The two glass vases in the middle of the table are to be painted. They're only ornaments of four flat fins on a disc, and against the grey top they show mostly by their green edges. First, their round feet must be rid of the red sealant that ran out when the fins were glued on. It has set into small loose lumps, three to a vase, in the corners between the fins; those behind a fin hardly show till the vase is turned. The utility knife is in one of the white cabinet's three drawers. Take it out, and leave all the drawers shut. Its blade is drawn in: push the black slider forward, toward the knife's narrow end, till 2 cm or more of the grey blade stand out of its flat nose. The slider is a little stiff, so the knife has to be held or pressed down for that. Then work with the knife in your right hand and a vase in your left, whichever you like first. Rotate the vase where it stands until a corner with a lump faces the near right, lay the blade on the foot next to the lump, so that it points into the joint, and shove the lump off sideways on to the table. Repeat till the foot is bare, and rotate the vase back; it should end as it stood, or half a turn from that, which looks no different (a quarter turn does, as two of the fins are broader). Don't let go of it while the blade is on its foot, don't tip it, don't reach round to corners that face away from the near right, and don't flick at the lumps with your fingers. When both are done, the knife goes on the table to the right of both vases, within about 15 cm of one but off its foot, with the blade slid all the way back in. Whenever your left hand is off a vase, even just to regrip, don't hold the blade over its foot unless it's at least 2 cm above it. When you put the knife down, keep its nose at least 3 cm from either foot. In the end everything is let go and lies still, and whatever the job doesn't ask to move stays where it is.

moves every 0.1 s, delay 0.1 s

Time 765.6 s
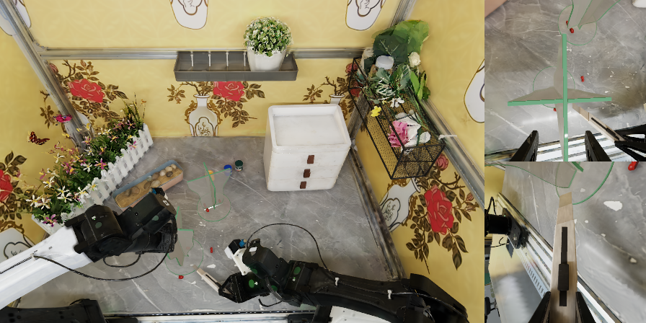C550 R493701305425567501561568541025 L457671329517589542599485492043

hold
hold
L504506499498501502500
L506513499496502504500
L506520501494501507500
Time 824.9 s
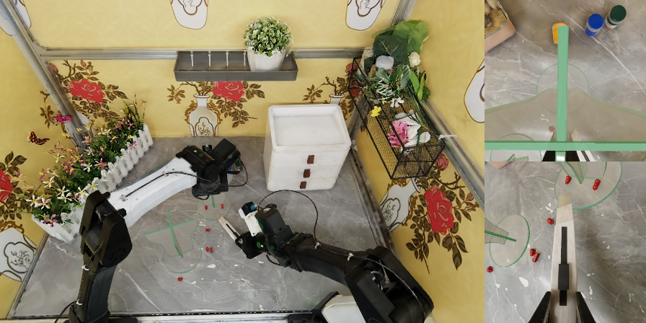C550 R504707344440571536576537554025 L480685377495591540599500512005

R501502501 L498504497
L499504497
L499504497
L499504497
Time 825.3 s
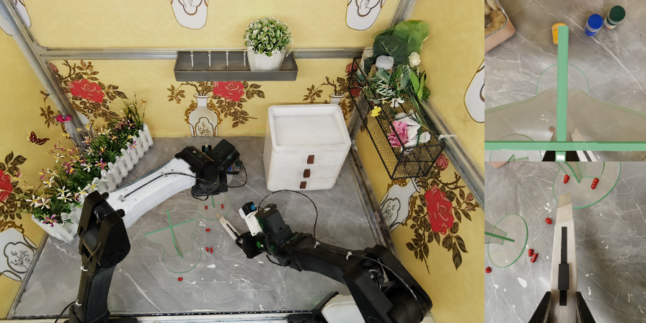C550 R504708344440571536576537553025 L480685377495591541599500512005

L499504497
L499504497
L499503497
L499503497
L499503498
L499503498
L499503498
L499503498
L499503498
L499503498
L499503498
L499503498
L499503498
L499503498
L499503498
R500506507498502498490 L499503498
R500509512497503497490 L499502498
R500508514497503497490 L500502499
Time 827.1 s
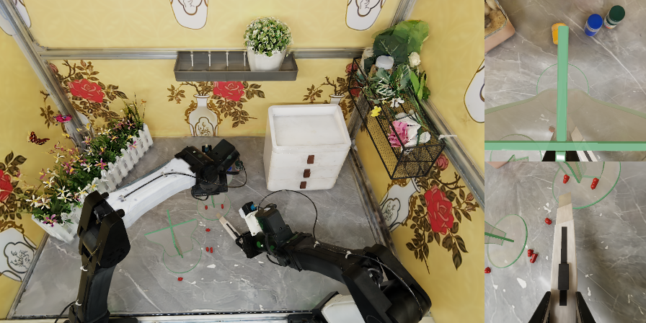C550 R504709345441572536577537553025 L480685377495591541599500512005

R497501517499503499490 L500502499
R495496518 L500502499
R495497517500502500490 L500502499
R496497514 L500502499
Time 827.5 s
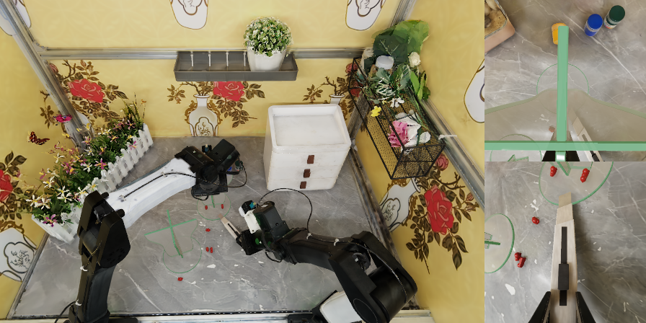C550 R504712347443575534579537550025 L480685377495591541599500512005

R495496513 L500502499
R494497512500501500490 L500502499
R493498513 L500502499
R494498512 L500502499
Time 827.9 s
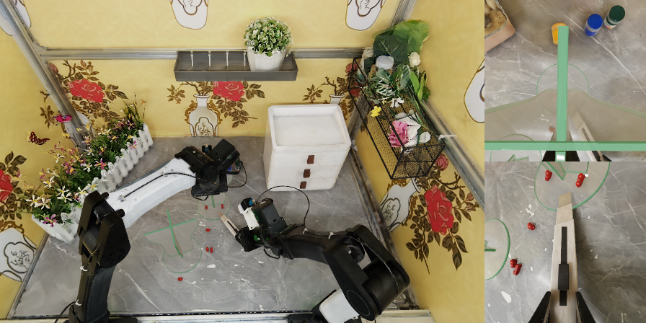C550 R503713350444576534579537548025 L480685377495591541599500512005

R496498508 L500502499
R498498505 L500502499
R498498504 L500502499
R498498504 L500502499
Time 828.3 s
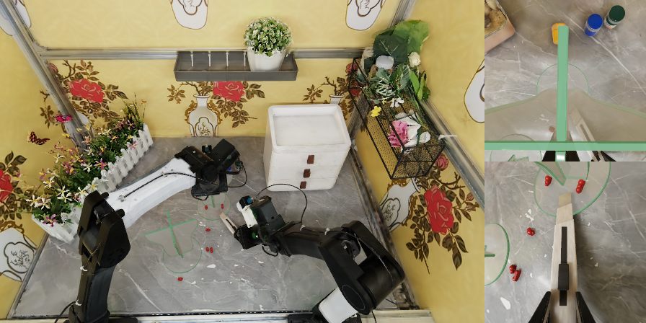C550 R502713352444575534579537549025 L480685377495591541599500512005

R498498504 L500502499
R499498503 L500502499
R500498502
hold
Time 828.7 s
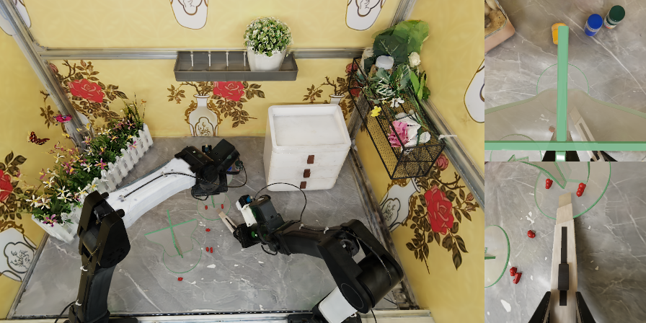C550 R502713353444575535579537549025 L480685377495591541599500512005

hold
hold
hold
hold
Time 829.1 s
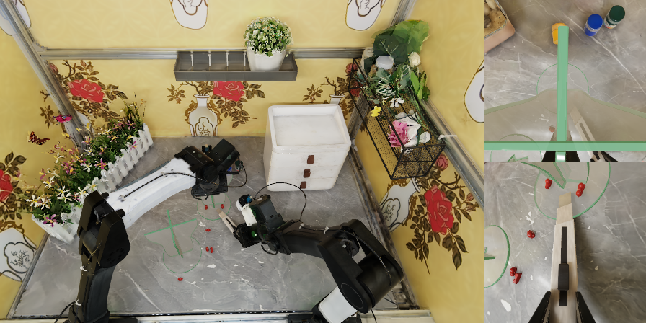C550 R502713353444576534579537548025 L480685377495591541599500512005

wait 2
R501499503500501500490
R502500504
R503500506500502499490
R504502506500503499490
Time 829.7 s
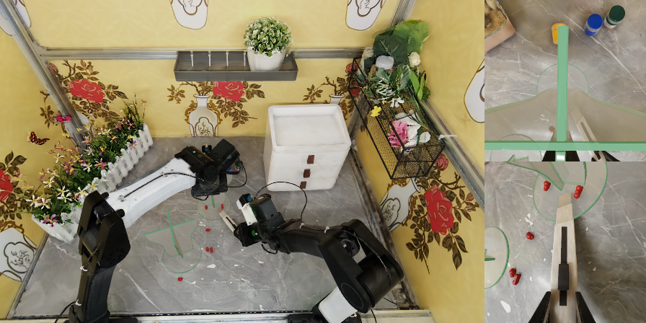C550 R502712354444575535580537548025 L480685377495591541599500512005

R507503505499503499490
R510504503499504499490
R512504503499504499490
R512505502499504499490
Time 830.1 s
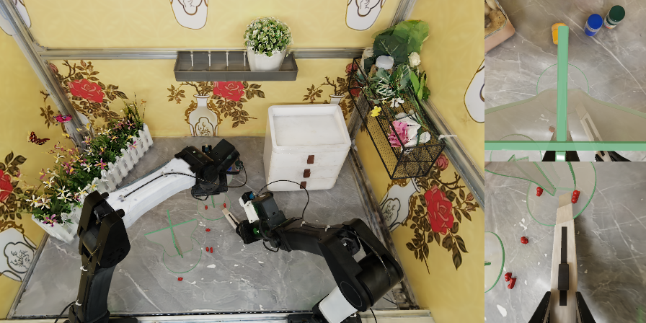C550 R504712356446576537581536545025 L480685377495591541599500512005

R514505502499504499490
R515505502499505499490
R514506500499504499490
R513507498498504499490
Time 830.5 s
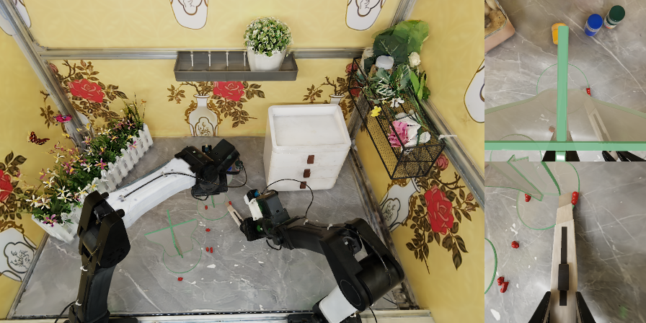C550 R508712358448576539584536541025 L480685377495591541599500512005

R514507498498504499490
R514507497498504499490
R514505494499504499490
R513502490500503500490
